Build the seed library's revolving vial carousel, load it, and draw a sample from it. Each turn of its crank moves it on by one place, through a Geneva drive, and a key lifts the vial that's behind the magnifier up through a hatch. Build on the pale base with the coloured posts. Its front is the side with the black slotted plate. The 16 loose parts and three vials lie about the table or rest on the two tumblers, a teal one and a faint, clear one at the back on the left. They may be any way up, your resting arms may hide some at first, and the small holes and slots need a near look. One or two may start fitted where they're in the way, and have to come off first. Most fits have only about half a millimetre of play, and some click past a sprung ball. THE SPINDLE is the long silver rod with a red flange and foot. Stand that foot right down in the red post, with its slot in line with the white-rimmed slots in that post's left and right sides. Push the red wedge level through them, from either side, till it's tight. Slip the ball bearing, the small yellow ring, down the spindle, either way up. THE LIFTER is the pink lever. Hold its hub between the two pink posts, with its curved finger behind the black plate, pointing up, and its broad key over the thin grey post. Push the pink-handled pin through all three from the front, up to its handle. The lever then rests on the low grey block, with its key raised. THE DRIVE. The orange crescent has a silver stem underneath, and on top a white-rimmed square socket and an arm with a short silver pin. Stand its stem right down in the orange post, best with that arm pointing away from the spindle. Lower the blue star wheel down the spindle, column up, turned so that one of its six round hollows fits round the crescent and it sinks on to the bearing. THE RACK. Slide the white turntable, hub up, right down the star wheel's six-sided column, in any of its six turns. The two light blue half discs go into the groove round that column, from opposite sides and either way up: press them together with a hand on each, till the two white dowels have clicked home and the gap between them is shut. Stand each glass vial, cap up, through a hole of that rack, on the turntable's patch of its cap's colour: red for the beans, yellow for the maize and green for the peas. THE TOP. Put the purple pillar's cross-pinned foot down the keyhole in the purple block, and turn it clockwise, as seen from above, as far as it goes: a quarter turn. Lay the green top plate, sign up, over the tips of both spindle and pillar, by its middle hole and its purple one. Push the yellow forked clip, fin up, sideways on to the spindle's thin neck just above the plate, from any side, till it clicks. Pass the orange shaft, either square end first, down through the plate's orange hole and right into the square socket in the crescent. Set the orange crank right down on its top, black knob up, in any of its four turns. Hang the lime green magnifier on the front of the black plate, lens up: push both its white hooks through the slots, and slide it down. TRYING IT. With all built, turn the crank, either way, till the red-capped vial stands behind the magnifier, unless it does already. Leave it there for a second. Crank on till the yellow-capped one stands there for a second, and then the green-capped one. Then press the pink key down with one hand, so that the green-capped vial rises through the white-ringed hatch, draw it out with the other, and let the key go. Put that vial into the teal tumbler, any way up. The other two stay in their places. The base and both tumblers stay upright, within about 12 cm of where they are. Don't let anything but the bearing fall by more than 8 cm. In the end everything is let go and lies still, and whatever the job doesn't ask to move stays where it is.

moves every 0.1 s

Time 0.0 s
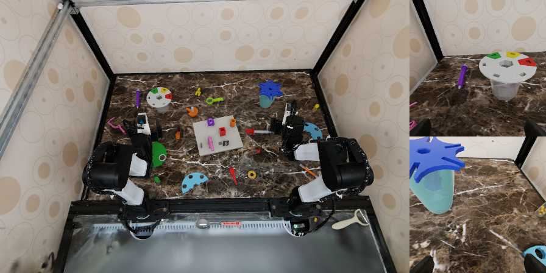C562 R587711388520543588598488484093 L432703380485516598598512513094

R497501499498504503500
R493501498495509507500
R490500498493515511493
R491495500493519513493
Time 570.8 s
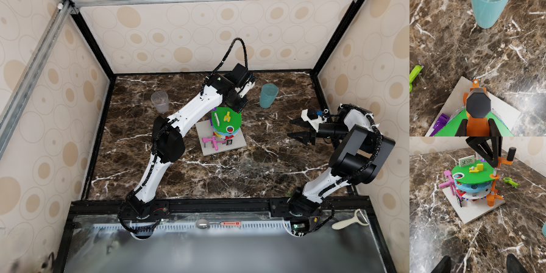C562 R579687358413538531534501594058 L533689387536587533570498428020

L500505501
L500503501
L500502501
hold
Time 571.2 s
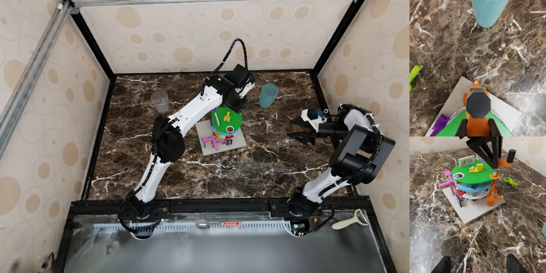C562 R579687358413538531534501594058 L533690387536587533570498428020

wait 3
L500502499
L499502499499500501490
L499503499
L499503499
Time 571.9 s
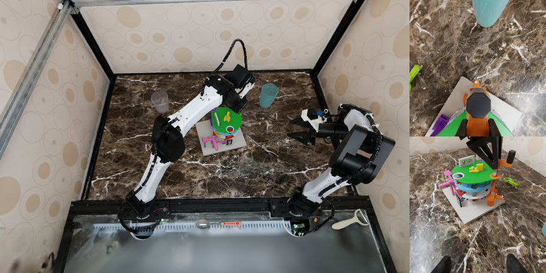C562 R579687358413538531534501594058 L533690387536587533570498428020

L499504499498500501490
L499506499
L499507500
L500508499498500502490
L500511499497500502490
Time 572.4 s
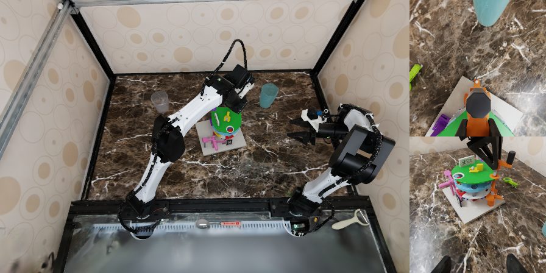C562 R579687358413538531534501594058 L532691388536588533570498429020

L500513499497500502490
L500512498497500502490
L500510498497500502490
L500508498
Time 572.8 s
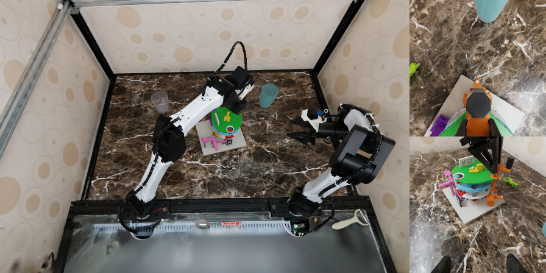C562 R579687358413538531534501594058 L532694388534589531570498429020

L500507498
L500504498
L500503498
L500503498
L500503498
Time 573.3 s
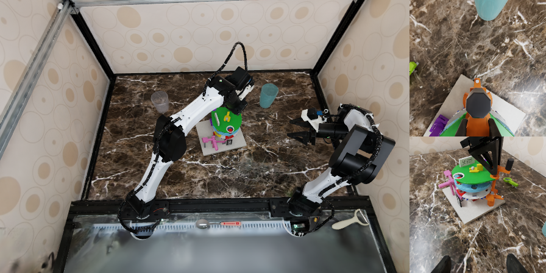C562 R579687358413538531534501594058 L532695388534589531570498429020

L500503498
L500503498
L500503498
L500503498
